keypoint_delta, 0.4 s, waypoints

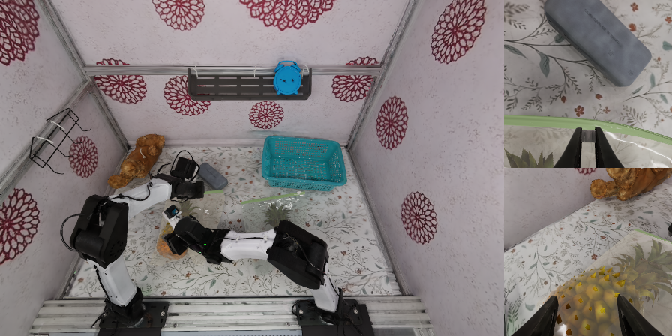R -270 759 356, -76 48 44, 58 18 80, 59. L -219 807 550, 15 87 48, 99 -16 -4, 13. Camera 883, 0 76 64, 100 0 0

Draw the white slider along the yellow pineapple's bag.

R511520497509515500505511493 L556476494486502502512498500
